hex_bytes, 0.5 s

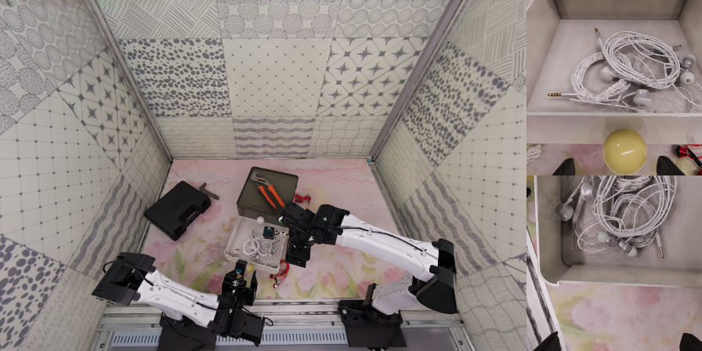R 91 698 261, -23 97 10, 21 -5 98, 81. L -62 768 204, 22 49 84, 97 0 -25, 56. Camera 878, 0 77 64, 100 0 0

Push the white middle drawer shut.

6B879685B89677550F1F49257F9A387F983380766A
